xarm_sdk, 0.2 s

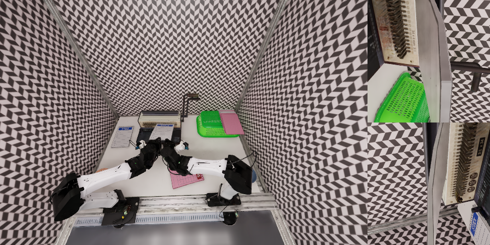R 295 26 227, 94 26 -23, -25 2 -97, 2. L 311 75 225, 94 -21 -26, 26 -3 96, 2. Camera -126 -61 883, 65 -3 -76, -5 -100 0
right.set_servo_cartesian([295.3, 25.7, 227.5, -103.5, 5.0, -75.7])
right.set_gripper_position(21)
left.set_servo_cartesian([311.3, 74.8, 224.7, 105.2, 1.6, 78.1])
left.set_gripper_position(22)

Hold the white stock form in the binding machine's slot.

right.set_servo_cartesian([294.5, 26.6, 223.6, -104.1, 4.3, -74.8])
right.set_gripper_position(0)
left.set_servo_cartesian([312.7, 76.3, 224.6, 105.2, 1.5, 78.5])
left.set_gripper_position(0)
